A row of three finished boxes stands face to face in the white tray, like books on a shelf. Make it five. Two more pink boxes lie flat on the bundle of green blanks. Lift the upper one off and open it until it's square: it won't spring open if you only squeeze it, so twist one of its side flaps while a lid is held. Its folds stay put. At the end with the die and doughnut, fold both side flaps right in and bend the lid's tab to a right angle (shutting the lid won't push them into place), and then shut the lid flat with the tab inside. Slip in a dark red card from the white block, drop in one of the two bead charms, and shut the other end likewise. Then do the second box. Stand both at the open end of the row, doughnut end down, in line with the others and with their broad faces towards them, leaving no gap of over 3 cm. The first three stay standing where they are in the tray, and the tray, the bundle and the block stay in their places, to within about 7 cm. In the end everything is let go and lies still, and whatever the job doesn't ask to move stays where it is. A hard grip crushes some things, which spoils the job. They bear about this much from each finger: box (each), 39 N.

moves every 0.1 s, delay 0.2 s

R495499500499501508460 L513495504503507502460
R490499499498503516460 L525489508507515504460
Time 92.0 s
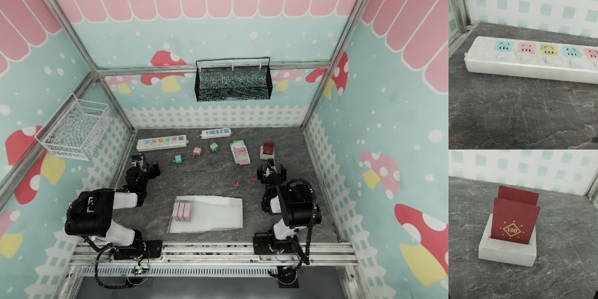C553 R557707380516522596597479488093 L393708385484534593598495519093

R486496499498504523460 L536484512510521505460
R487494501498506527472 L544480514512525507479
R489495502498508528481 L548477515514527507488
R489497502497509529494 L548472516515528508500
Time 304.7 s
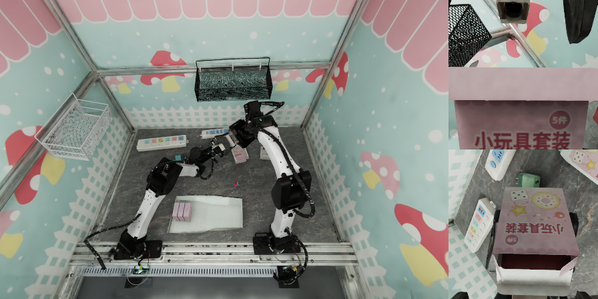C553 R508668395453578542553563443069 L507684405586464538552562441064

R501516505496501500500
R501516505495501500500
R501515504495501500500
R500511502497500500500
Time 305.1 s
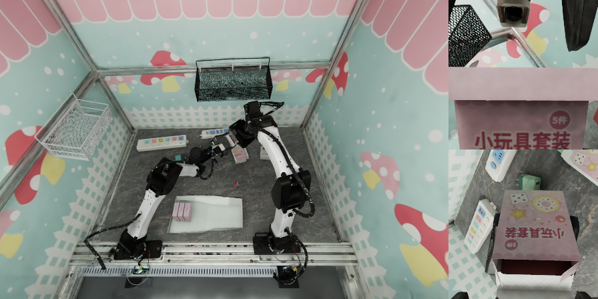C553 R508669395453578542553563443069 L507684405586464537552562441064

R499504500
hold
R499497499
R500497499
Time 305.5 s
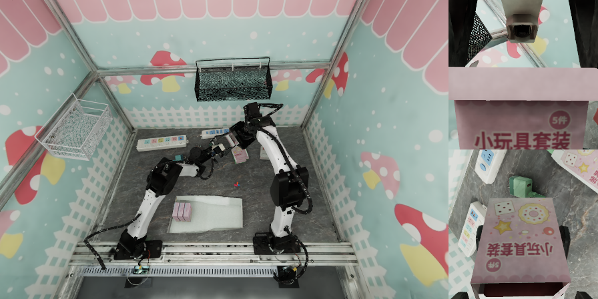C553 R508673396454579539553560441069 L507683405586464537552562441064

R500497499
R500497500
R500497500
R500497500
R500497500
R500497500
R500498500
R500497500
R500498500
R500498500
R500498500
R500498500
R500498500
R500498500500500500494
R500498500500500500494
R500498500500500500489
R500498500500500500489
R500498499500500500489
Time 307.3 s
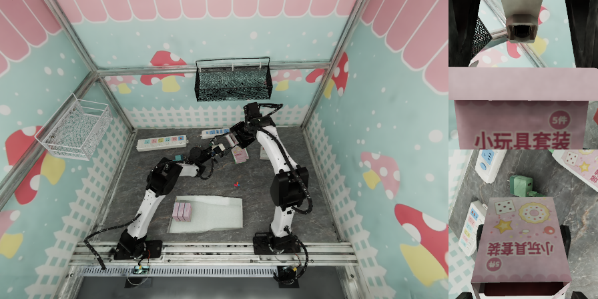C553 R508673396454579539553561441060 L507683405586464537552562441064

R500500499499500500489
R501501499499500500492
R501502498
R501503498
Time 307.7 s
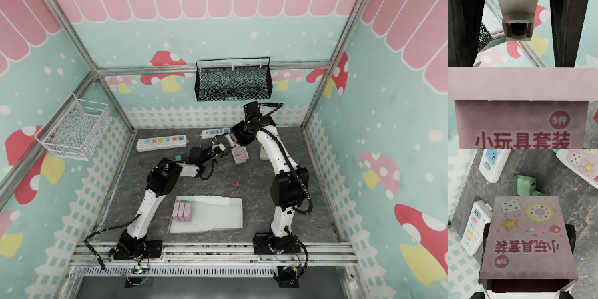C553 R508672397453579540553562441046 L507683405586464537552562441064

R501503498
R501503498
R501503498
R501503499
R501503499
R501503499
R501503499
R501503499
R501502499
R500502499
R500502500
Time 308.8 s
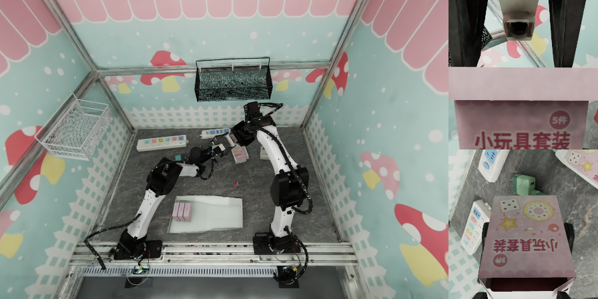C553 R508672396453579539553561441045 L507683405586464537552562441064

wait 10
R500504502
R499508503499500499500
R499510503498500499500
R499511504498500499500
R499512505
R498514505497500499500
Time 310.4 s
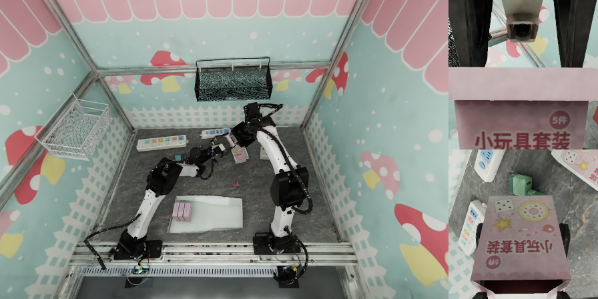C553 R508673396453579539553560440044 L507684405586464538552562441064

R498516506496500499500
R498516506496500499500
R498514505497500499500
R499512505 L499497499
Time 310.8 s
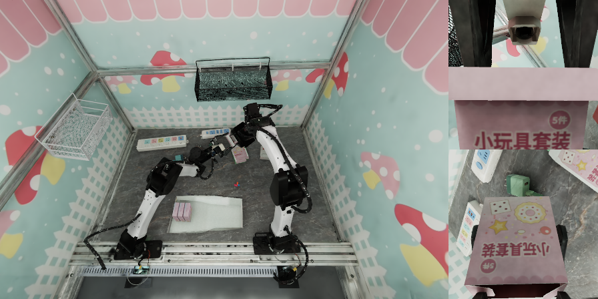C553 R508675396453580538553559439044 L507684405586465538552562441064

R499511504 L499496499
R499511504 L499496499
R499510504 L500496498
R499510504 L500496498
R499510504 L500497498
R499510504 L499497499
R500509503 L500496498
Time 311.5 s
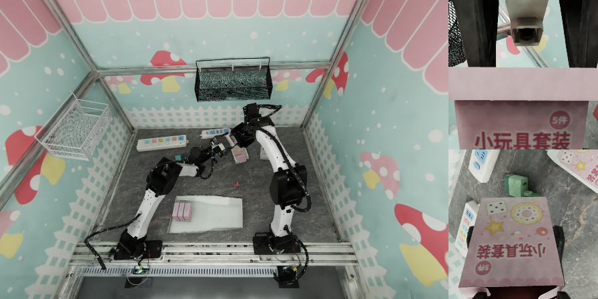C553 R507676397453580537553559439044 L506685406586466539552562440064

R500508502 L501495497
R501506500 L502493496503501498500
R501506500 L502493496503501498500
R501505500 L502493496503501498500
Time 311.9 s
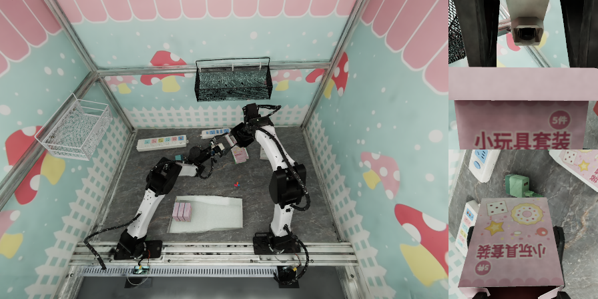C553 R507677397453580537553559439044 L506686406586467540552561440064

R500503500 L502493496503501498500
R500499500 L502493496503501498500
R498497503 L502493496503501498500
R497496505 L502493496503501498500
R497498506 L502494495503502499500
R497500507 L503494495503502499500
R498500507 L503494494503502499500
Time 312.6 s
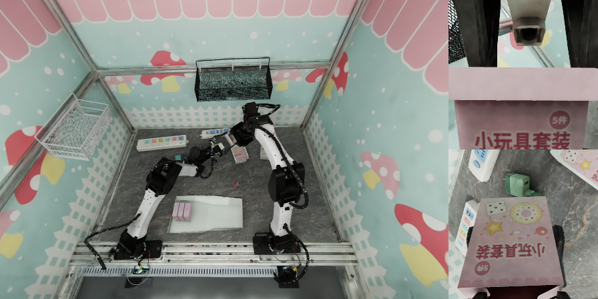C553 R506676398452581535553558438044 L505685407584466541553560441064

R499500507 L503494494503502500500
R499499507 L503493494504502500500
R499499506 L503493494504502500500
R499499506 L503493494504502500500
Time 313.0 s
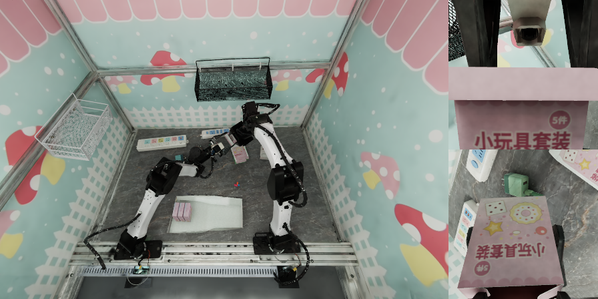C553 R506677399453581534553557438044 L505686407584466542554560440064

R499499506 L503493494504502500500
R499499506 L503493494504502500500
R499499506 L503493494504502500500
R499499506 L503494494503502500500
R499499506 L503494494503502500500
R499499506 L503494494503502500500
R501496502503502499500 L503494494503502500500
R503493498504502500500 L503494494503502500500
R505490494505502500500 L503493494503502500500
R506486491506501500500 L502494495503502499500
R505483491507501500500 L501494497
R504481492507501500500 L499496500
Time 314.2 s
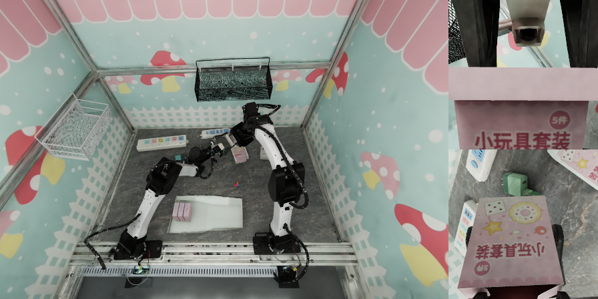C553 R507676397453581535553558438044 L506685406585466539552562441064

R502485495505500500500 L498500502
R501488498504500500500 L496503505498498500500
R501489500504500500500 L496504506497498500500
R500489500504500500500 L496504506497498500500
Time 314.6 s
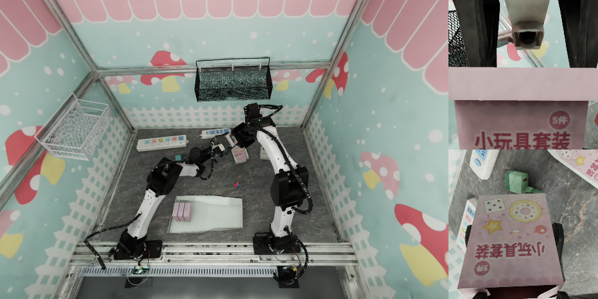C553 R508674395453580537552559439044 L507683404586463536552563442064

R501489500504500500500 L496504506497498500500
R501489500504500500500 L496504506497498500500
R501489500504500500500 L497504505497498501500
R501489500504500500500 L497504505497498501500
R501490500504501500500 L498506505497499501500
R502492501503501500500 L498507505496499502500
R502494502 L499509506495499502500
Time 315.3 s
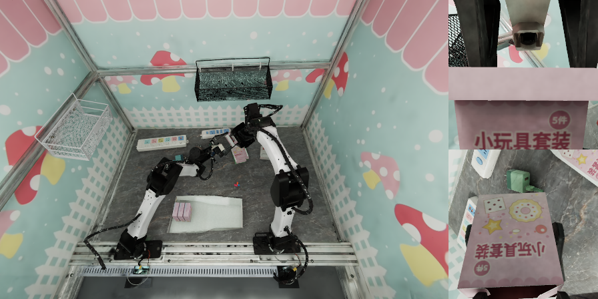C553 R507673395452579537553560440044 L507682404585462536553563443064

R501496502 L500511507495499503500
R501497502 L500512507494499503500
R501497502 L500511507495499503500
R500497501 L500511506495499503500
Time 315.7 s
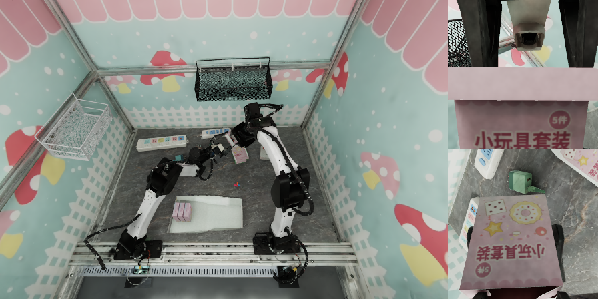C553 R508672395453579539553561440044 L506681404585460535553563443064

R499497500 L500510506496499503500
R498498499 L499510505496499502500
R498498498 L499510504497499502500
R498498497 L499509504497499502500
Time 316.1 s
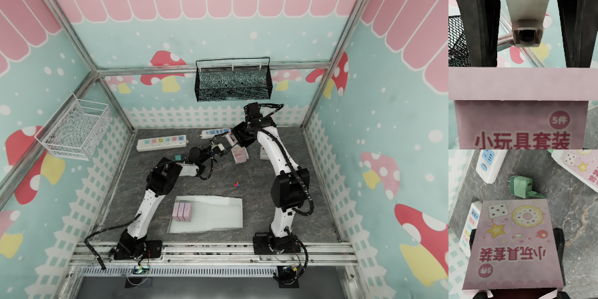C553 R508672396454579541553561441044 L507681404585462536552563442064

R499499497 L499508503
R499499497 L499506502
R499500497 L499504501
R498500497 L499502500
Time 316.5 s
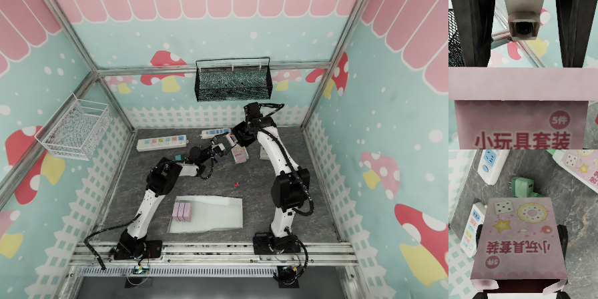C553 R509672396454579541553561441044 L507683405586464537552562441064

R498501497
R499501498
R499501498
R499501498
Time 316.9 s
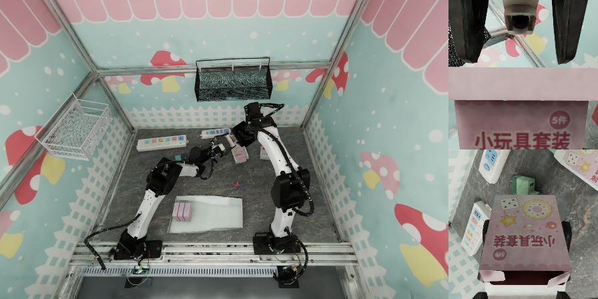C553 R508671396453578541552562441044 L507684405586465537551562440064

R500501499
hold
hold
hold
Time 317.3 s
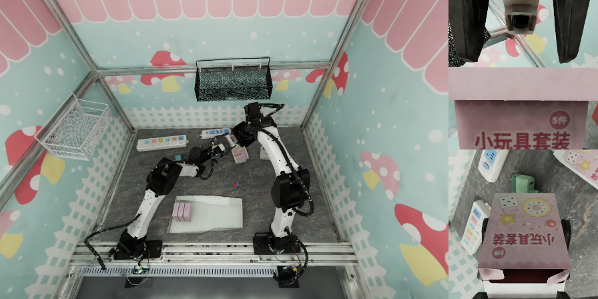C553 R508672395453579540552561441044 L507684405586465538551562440064

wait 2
R498502502
R497504505
R496507507
R495509510
R494512512
R494514514
R495516514
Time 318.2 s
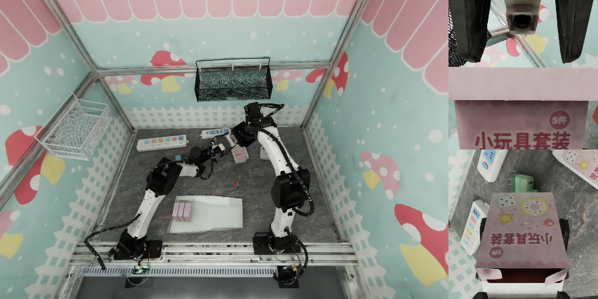C553 R508672395453579540552562441044 L507684405586465538551562441064

R495518514
R494517514
R494518514
R494517513
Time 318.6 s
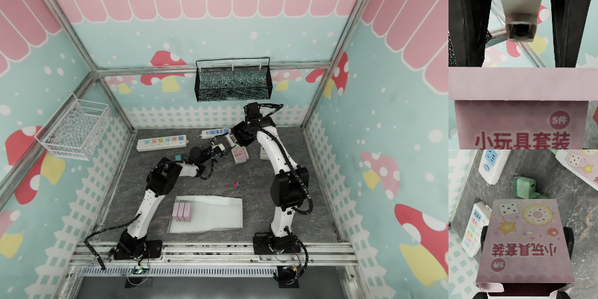C553 R508673397453578541552562441044 L507684405585465538552562441064

R495516511
R496514509
R496514509
R496514509
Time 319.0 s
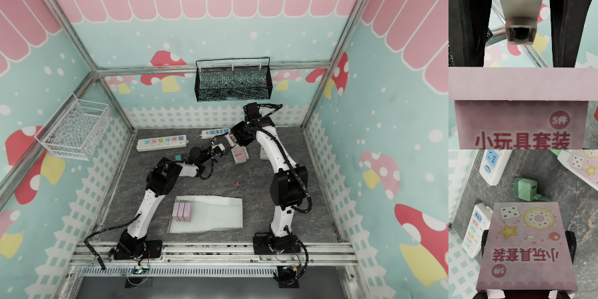C553 R507674398453578541552562441044 L507684405585465539552562441064

R496514509
R497513508 L501498499
R498511505 L502496497
R499508502 L503494494503502498500
R500507500 L504492493503502497500
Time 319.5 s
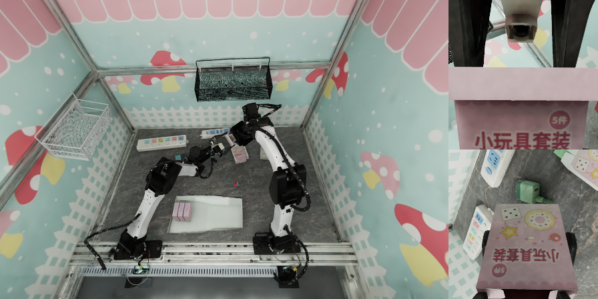C553 R506675400452578541551563441044 L505686407585467540552561440064

R500506499 L504492493504502497500
R500506499 L503491493504502497500
R503496491 L503492493504502497500
R507487482 L503492494504502497500
R510478473497500499500 L503492494503501497500
R513469466497500499500 L502493495503501498500
R512474471 L501497499
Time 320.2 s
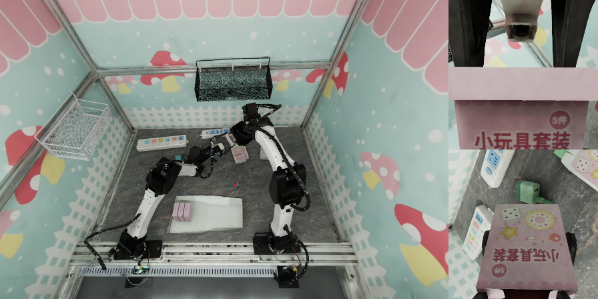C553 R507675399452578541551563441044 L506685406585466540552562441064

R509480478 L498503505
R507486484 L496510510496498503500
R506489487 L496513511495497503500
R507489488 L496513511495497503500
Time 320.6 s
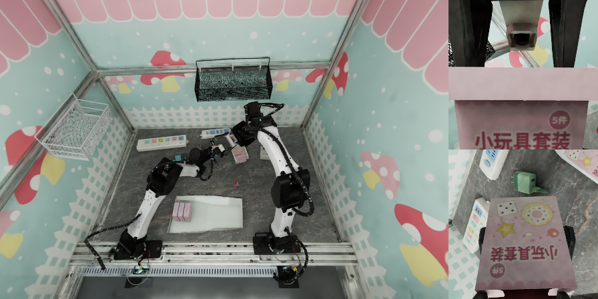C553 R508670395452578540552562440044 L507680402585460534553563443064

R506488488 L497513511495497503500
R505488490 L498513510495498503500
R504485495 L499514509495498503500
R503484499504500501500 L499514509495498503500
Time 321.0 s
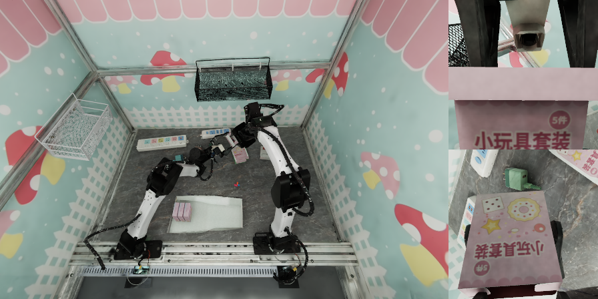C553 R508672392453581536553558438044 L507680402585460534553563443064

R502488502504500501500 L499513507495498503500
R501496503 L500511505496499502500
R500502502 L500508502498499502500
R499503502 L500506501
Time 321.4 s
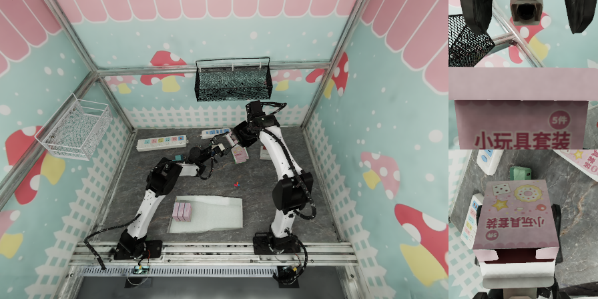C553 R509667391453579539552560440044 L507682404585462536552562442064

R499503502 L500505500
R499503502 L499504499
R499503502 L499503499
R500503501 L499503499
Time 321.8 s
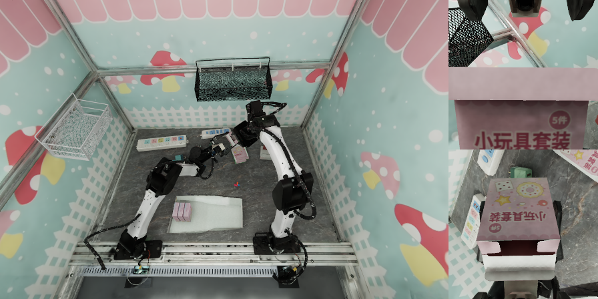C553 R509667391453579539552561440044 L507682405585464537552562441064

R500504501 L499503499
R500504500 L500503499
R500504500
R500503500
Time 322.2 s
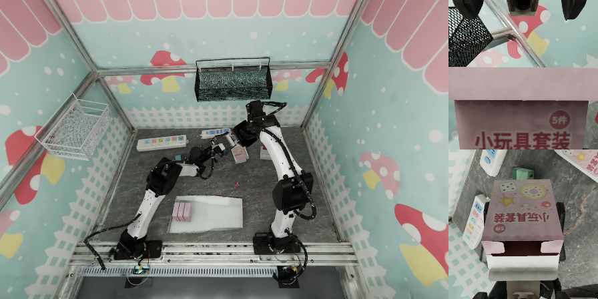C553 R509667392453579539552561440044 L507683405585464538552562441064

R500502500
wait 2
R490504494503503497492
R481506489506507493492
R475506485509510491495
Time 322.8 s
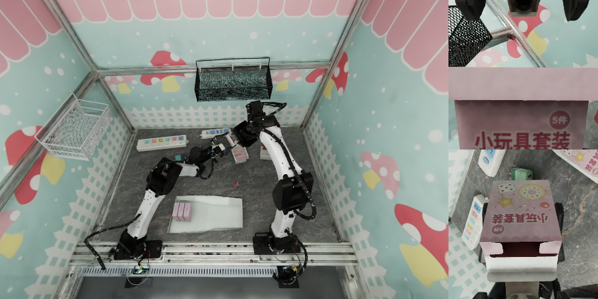C553 R509668392453579540552561440041 L507683405585464538552562441064

R474496488512511491500
R485490497512512493500
R496494509510512495500
R502500514507510497500
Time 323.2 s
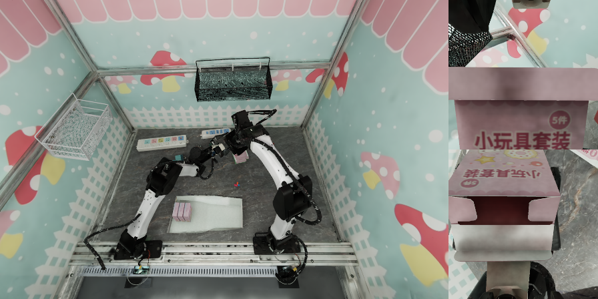C553 R500673385461581543556558442036 L507683405585464538552562441064

R502504514505508498500
R500502510504505499500
R500502510503504499500
R500505509502503499500
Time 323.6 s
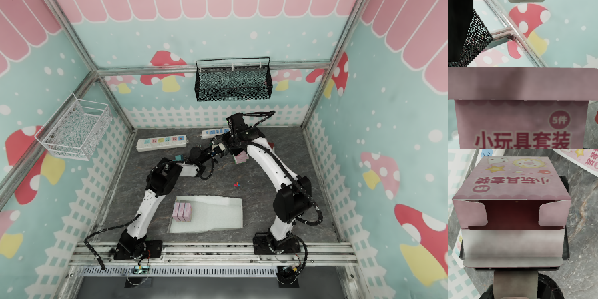C553 R499673387466580550554560441036 L507683405585464537552562441064

R500507510501503499500
R499510510
R499511511
R499509509
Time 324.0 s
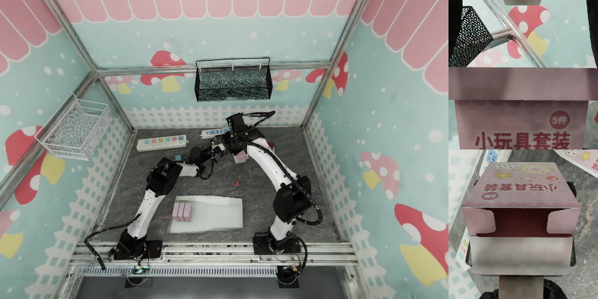C553 R499673389466578552554562442036 L507683405585464538552562441064

R500507507
R501505505
R501505505
R502505505
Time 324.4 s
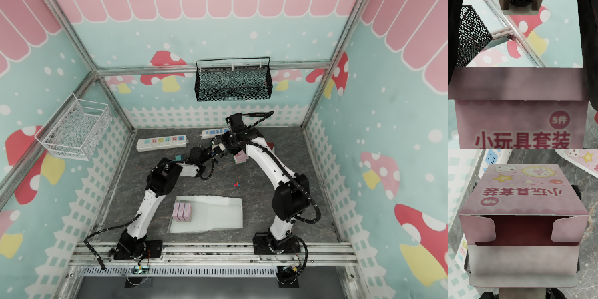C553 R498674390466578552554561442036 L507683405585464538552562441064

R501505504
R501503503
R501501501
hold
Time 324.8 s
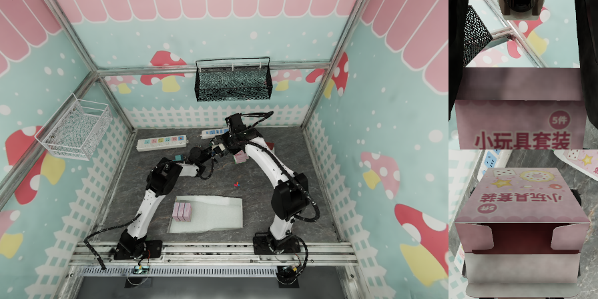C553 R499676391468579552553561441036 L507683405585464538552562441064

hold
hold
R504498502
R509496505
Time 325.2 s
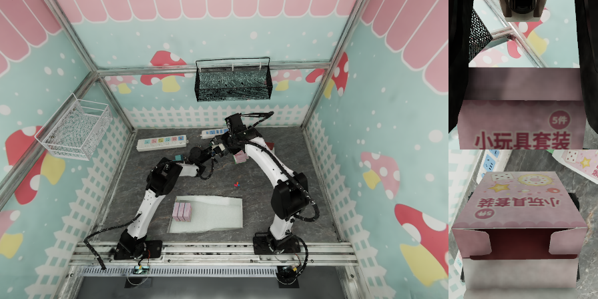C553 R499676391469579553553561441036 L507683405585464538552562441064

R513493506
R515491506
R517488507502500499500 L499497499
R519487509503502497500 L499495499
R521488512506505494500 L499495498
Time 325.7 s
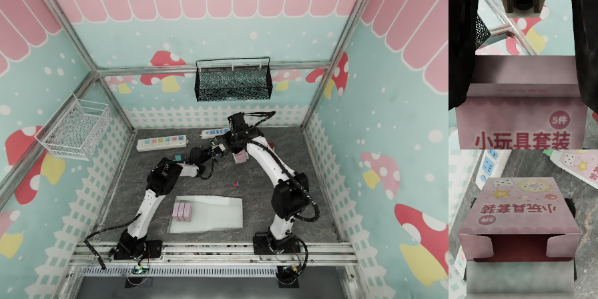C553 R501676392468579552553561440036 L507685405586465538552562441064

R522490515509509491500 L500494497
R520495518510511489500 L500493497
R517500522511512489500 L500492496502501498500
R513506522509509491500 L500491496503502498500
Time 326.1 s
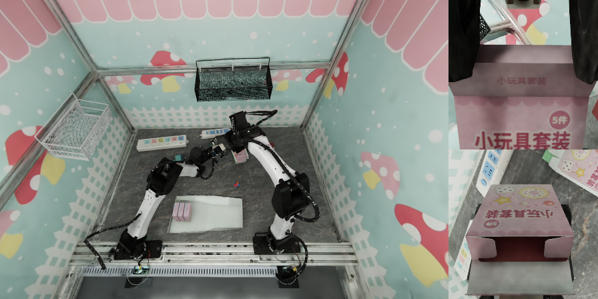C553 R504675393471579555553560441036 L507686406585466540552561440064

R507512521506506494500 L500492496502502498500
R503511515503504496500 L501495498
R502508510502502497500 L501496499
R503506506501502497500 L502495497
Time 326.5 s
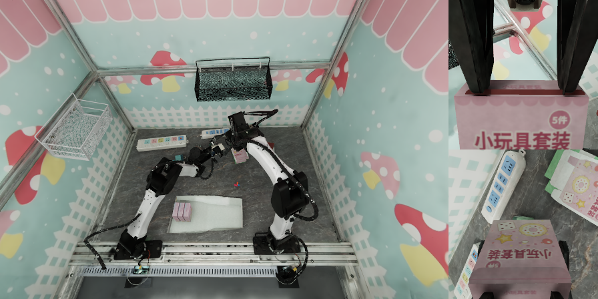C553 R506676398479576561553562441036 L506685406585465540553561442064

R504506505501502497500 L503495496
R505498498502503496500 L503495496
R507490491503505495500 L503495496
R508483484506508492540 L503495496
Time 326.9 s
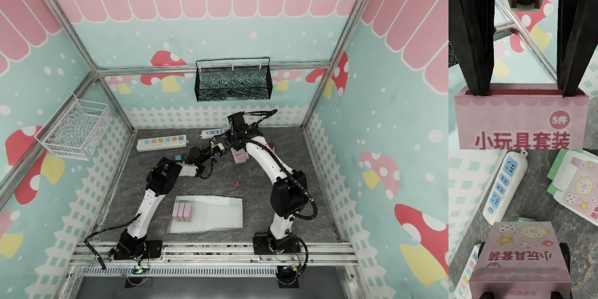C553 R506676399480576562553562442036 L505685407585465540553561441064

R510476478508511490540 L503495497
R511479481506509492532 L501495499
R510485485504506495510 L499500506499497501500
R509489490502504498505 L497506510497496502500
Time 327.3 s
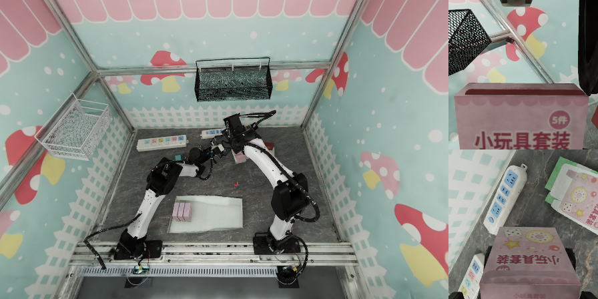C553 R506673396489573567554561442078 L507683403586462535551562441064

R508491491 L498507510496496502500
R505489492 L498507510496496502500
R504489492 L498506509497497502500
R503490492 L497504507498497502500
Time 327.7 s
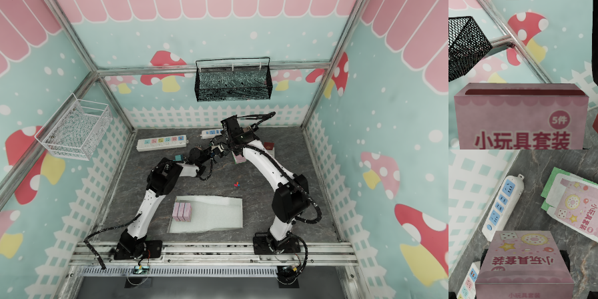C553 R507672395495572569553560441085 L507683403586462535552562441064

R502494495 L498501504
R501499498 L499499502
L499498500
R499502500 L499497499
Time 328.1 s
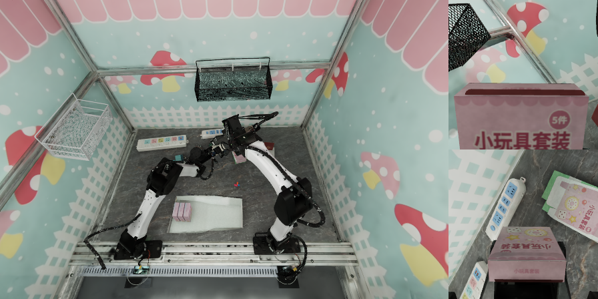C553 R508669393495571570553562441085 L507684405586465538552562440064

R499502500 L499497499
L499497499
R499502501 L499497498
R499501501 L499497499
L499497499
R499501501 L499497499
R499502501 L499498499
L499498499
hold
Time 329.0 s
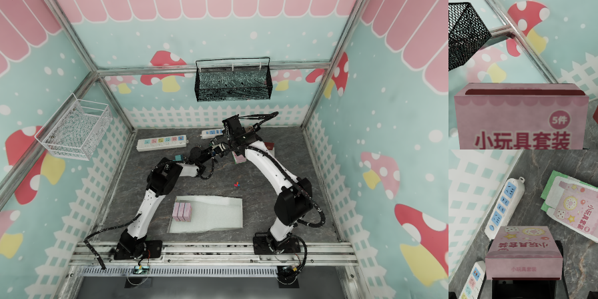C553 R509669393495571570553561441085 L507684405585465538552562441064

hold
hold
hold
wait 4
R498507505499499500500
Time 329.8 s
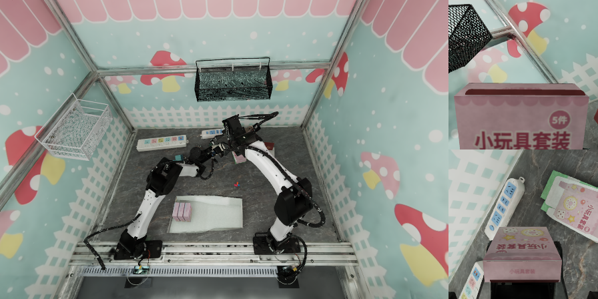C553 R509669393495571570553561441085 L507683405585464538552562441064

R496512510
R496511509
R496511510499498501500
R497508510
R498507512
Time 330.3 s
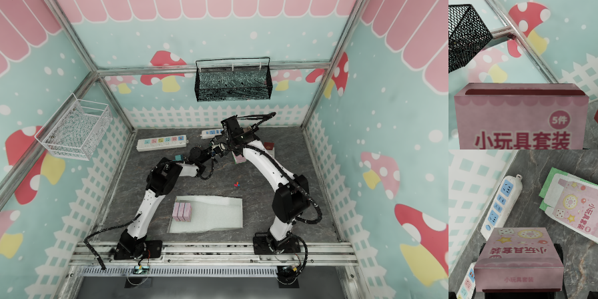C553 R507673395495573568553560440085 L507683405585464538552562441064

R499505509
R499504508
R499503507501499502500
R499505508
